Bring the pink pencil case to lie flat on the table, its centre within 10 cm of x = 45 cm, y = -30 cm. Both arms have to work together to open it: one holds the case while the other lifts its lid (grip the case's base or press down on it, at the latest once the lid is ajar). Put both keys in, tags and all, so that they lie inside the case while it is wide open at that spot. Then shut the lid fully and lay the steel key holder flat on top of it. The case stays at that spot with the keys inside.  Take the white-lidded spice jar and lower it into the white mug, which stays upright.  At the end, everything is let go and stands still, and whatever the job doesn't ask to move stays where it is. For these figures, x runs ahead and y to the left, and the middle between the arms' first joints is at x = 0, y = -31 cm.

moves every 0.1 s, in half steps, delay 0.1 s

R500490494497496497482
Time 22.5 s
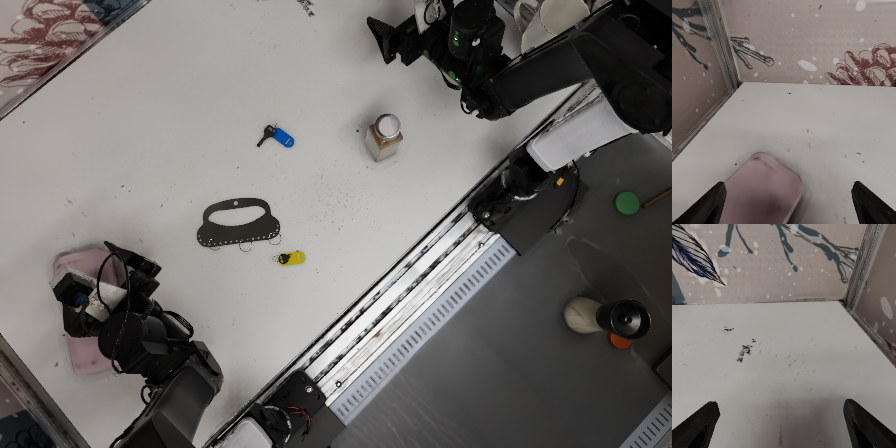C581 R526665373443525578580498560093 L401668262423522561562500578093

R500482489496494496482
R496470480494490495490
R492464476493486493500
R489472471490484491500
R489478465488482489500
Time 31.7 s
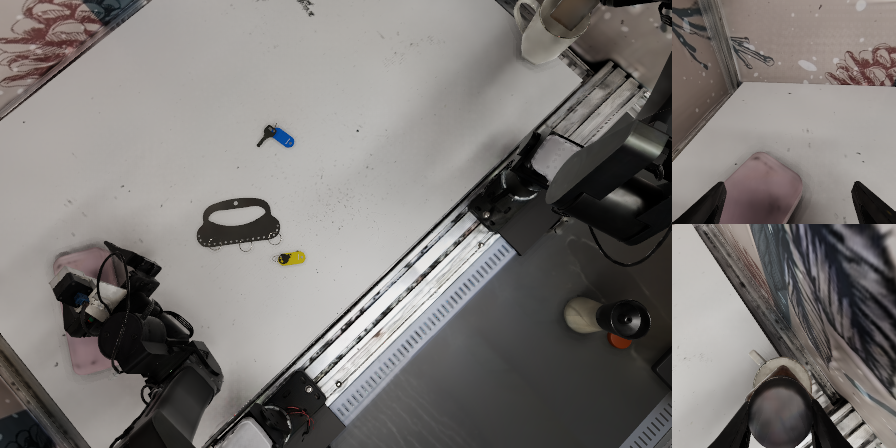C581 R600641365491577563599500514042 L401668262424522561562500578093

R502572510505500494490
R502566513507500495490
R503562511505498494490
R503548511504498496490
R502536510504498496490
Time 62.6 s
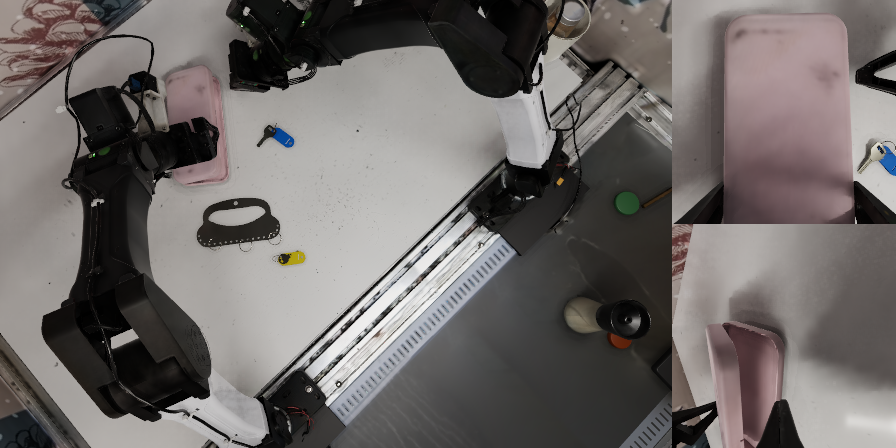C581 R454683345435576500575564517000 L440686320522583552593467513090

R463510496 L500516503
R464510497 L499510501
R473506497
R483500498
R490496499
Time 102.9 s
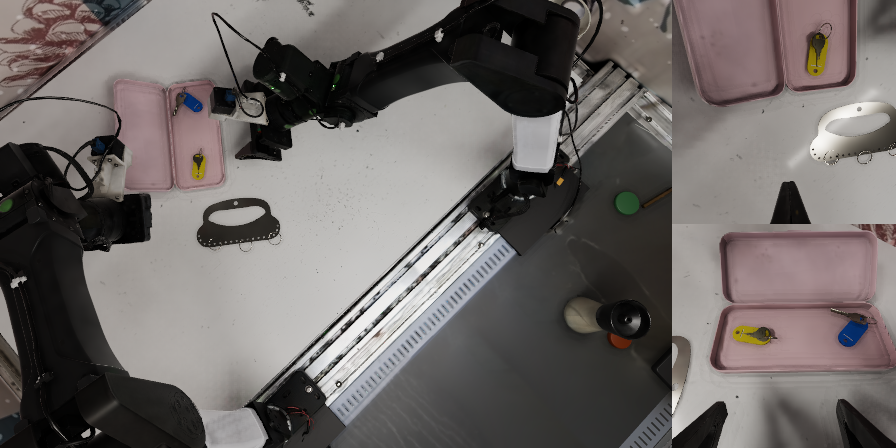C581 R456679319420560493490498599082 L423672276518595527597479510000

R480536501 L404454496547490470500
R477532498 L408466571550492472500
R473524497 L434488637551492477500
R469518496500500508500 L459500660551490477500
R469504496500500508500 L477498650547486481500
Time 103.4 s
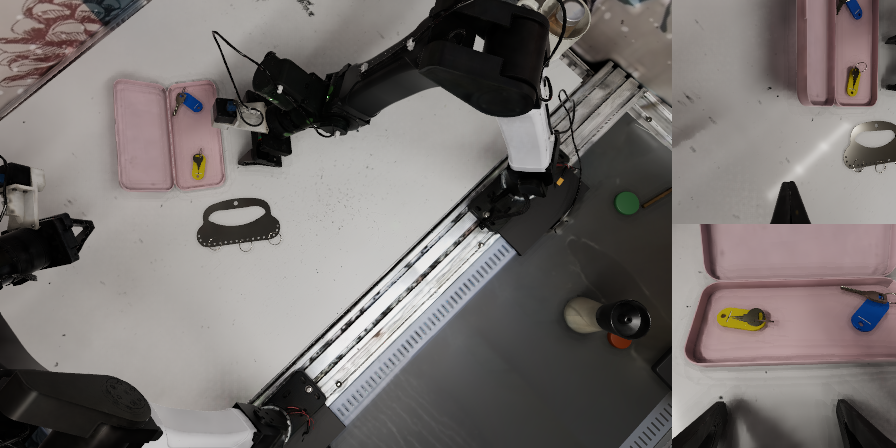C581 R454688320421560494491498600082 L404676286529581551590458516000

R477500495 L478492643546484485500
R486500495 L476492624545484490500
R490500496 L471494615543482491500
R490502496 L473500597541484494500
R490500496 L480510582538488494500
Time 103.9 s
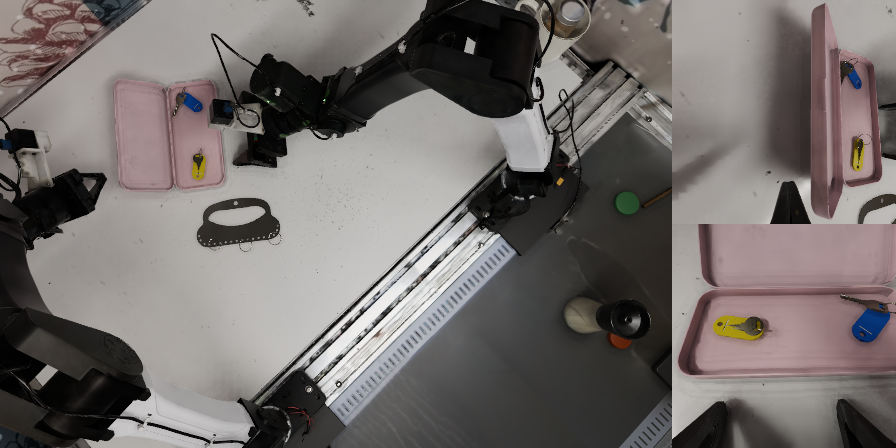C581 R453688320420560494491498600082 L402684305528570565585450518000

R490502496 L487516564534490496500
R494502497 L488518557532492497500
L489508544527496500500
L489500536524500503500
L488482527520502505500
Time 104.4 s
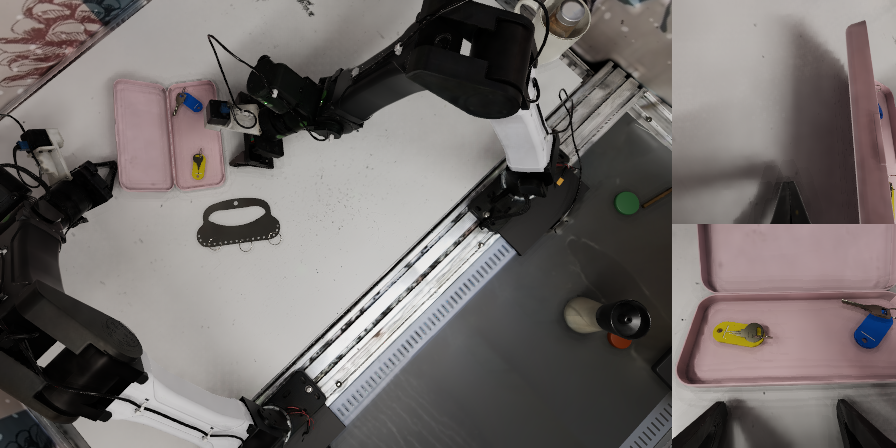C581 R452688319419559494491498600082 L401694312525563574581445519000

L491472522519504503500
L495472517514504502500
L498474514513504501500
L499474513511504502500
L498474511511506502500
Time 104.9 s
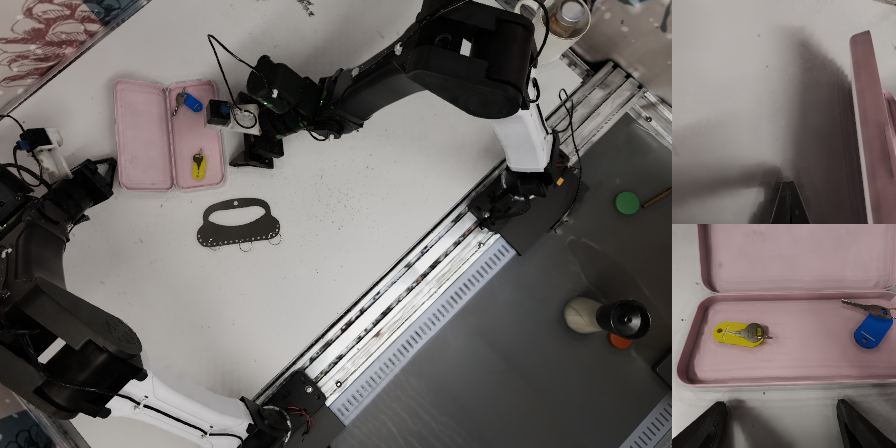C581 R452688319419559494491498600082 L400694313524561575582445518000

L499476510510504501500
L498480509509504502500
L495482506506502503500
L496486504
L494488503
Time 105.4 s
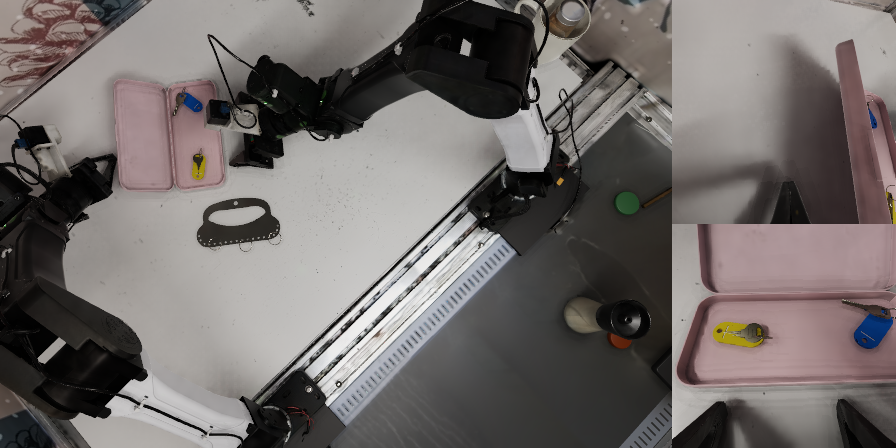C581 R452688319419559494491498600082 L401692314526558577582444514000

L493490502
L493490502
L494490503
L497492503
L499494501
L497496500
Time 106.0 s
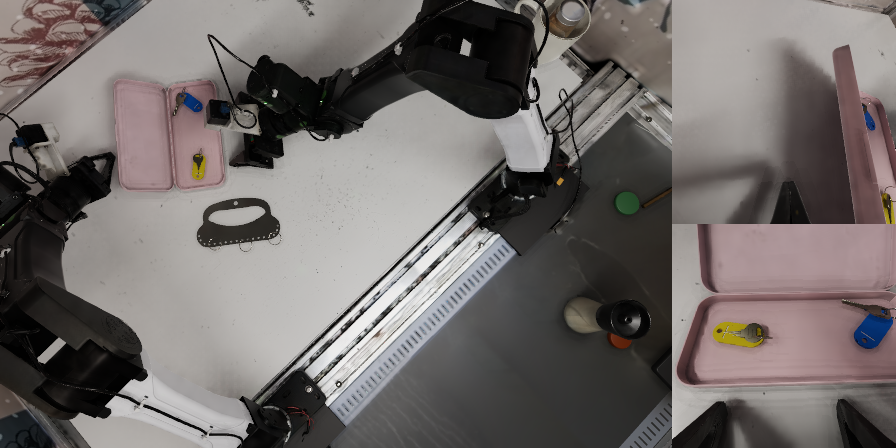C581 R452688319419559494491498600082 L401691315526558577582445514000

L497496500
hold
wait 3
L521500500
L541500502500498500500
L555492502498496509500
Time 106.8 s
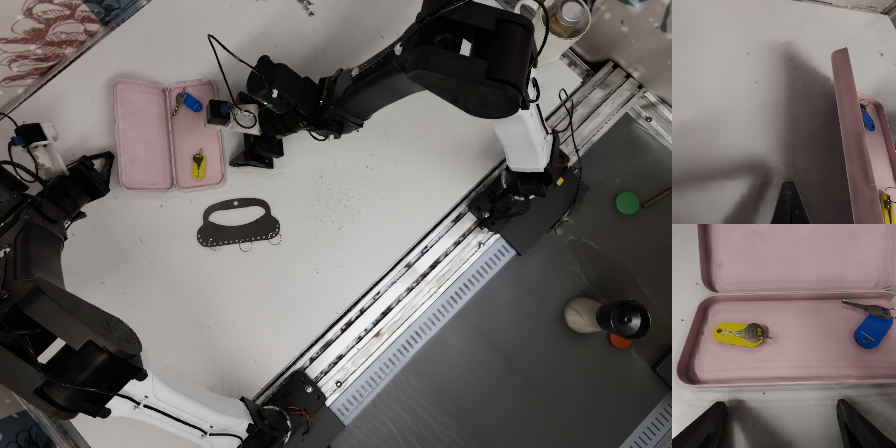C581 R452688319419559494491498600082 L403692315526558577582444513000

L563478506497494519500
L549454512497494536500
L533442511498494550500
L526442510495492558500
L523450505493492564500
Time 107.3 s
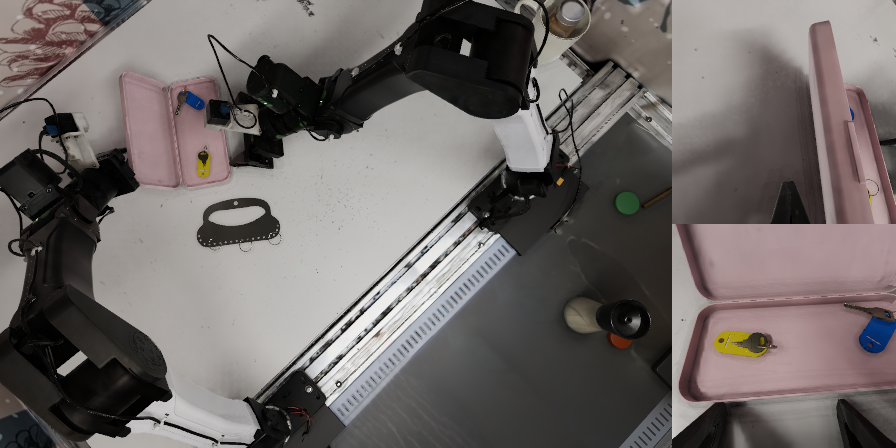C581 R452688319419559494491498600082 L414684317517563576591461513000

L526460502491492560500
L524466500493492556500
L528474499493490543500
L533480500494490533500
L540490501497490521500
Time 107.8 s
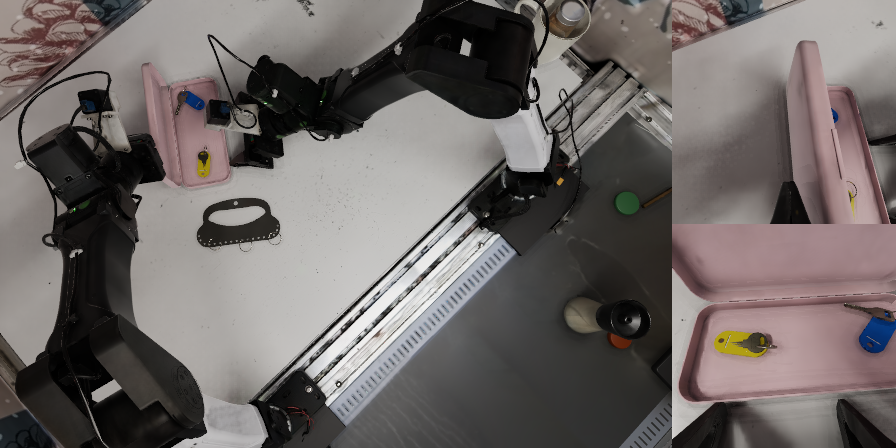C581 R452688319419559494491498600082 L423676318499568573599488512000

L544498502499490516500
R517480502 L545510501500490508500
R534460504 L544516502503488506500
R554436509500498500500 L538522503504488504500
R570412507 L534524504504488504500
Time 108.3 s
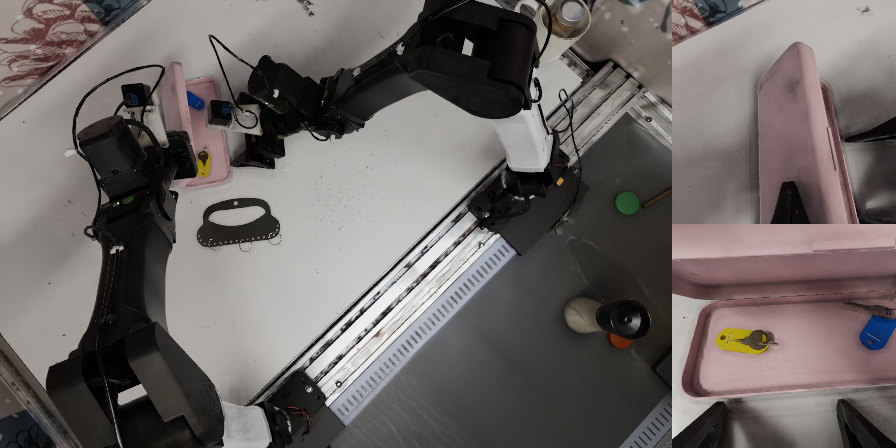C581 R455688319421561493490499600082 L435679319496570571599494511000

R559398513500496506500 L526526505504488504500
R543394512503494511500 L519528506507488504500
R523422505503494511500 L510536504506488503500
R515452498503494508500 L506546503503488503500
R510470498505494507500 L503554503501490501500
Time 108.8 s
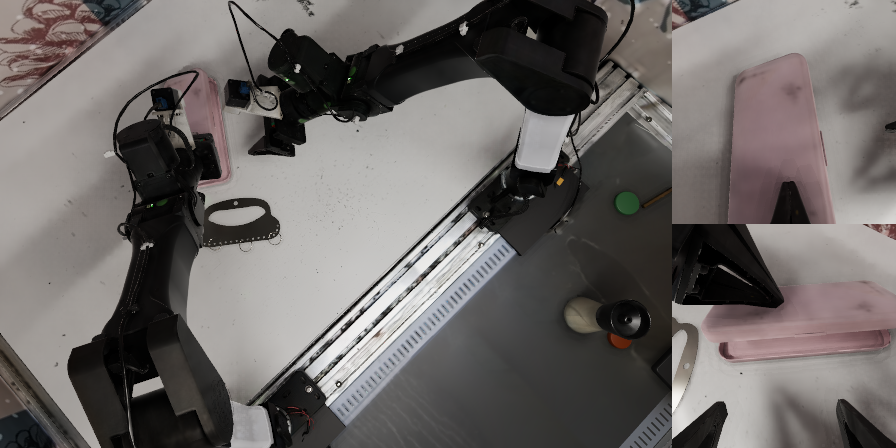C581 R464677321422562492491501600082 L441682321495568573599495512000

R507470498505496507500 L503562500501490501500
R501466501505496510500 L501554496499490501500
R499464501503496511500 L497538494499490501500
R496468504503498511500 L494524497501490501500
R497480503503500508500 L494520497501492501500
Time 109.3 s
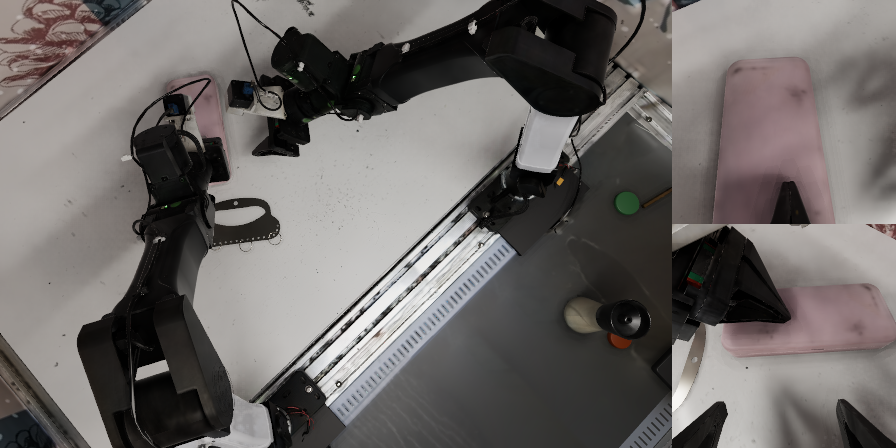C581 R465674320421561491489500599082 L442687321494568573599495512000

R496492502 L494522495500492500500
R496496502 L495526493499492501500
R496496502 L495524493497492500500
R496496502 L498518496
L500516494
